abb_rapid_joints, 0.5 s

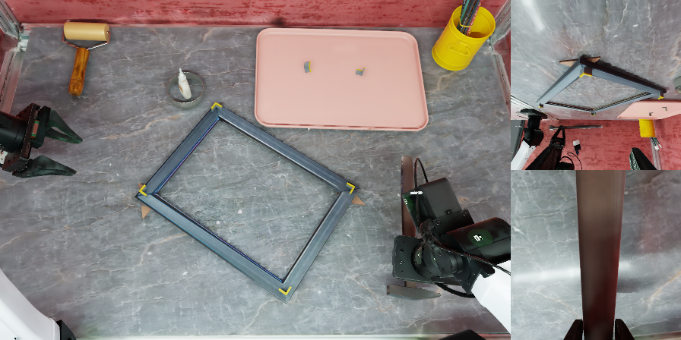R joints 18 62 41 -63 3 25, 167 -263 86, 12 -4 -99, -13 -99 2, 20. L joints 21 116 100 -91 38 -63, 340 322 151, -1 -66 -75, 100 0 -1, 54. Camera 15 13 836, 40 -1 -92, 0 -100 1
T_ROB_R: MoveAbsJ [17.5,61.6,41.4,-63.3,3.3,25.1], vmax, fine, tool0;
T_ROB_R: g_MoveTo 19.8;
T_ROB_L: MoveAbsJ [21.1,116.4,100.2,-91.5,38.0,-62.6], vmax, fine, tool0;
T_ROB_L: g_MoveTo 53.8;

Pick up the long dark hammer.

T_ROB_R: MoveAbsJ [17.6,60.9,43.7,-64.0,3.4,25.2], vmax, fine, tool0;
T_ROB_R: g_MoveTo 0.0;
T_ROB_L: g_MoveTo 54.0;
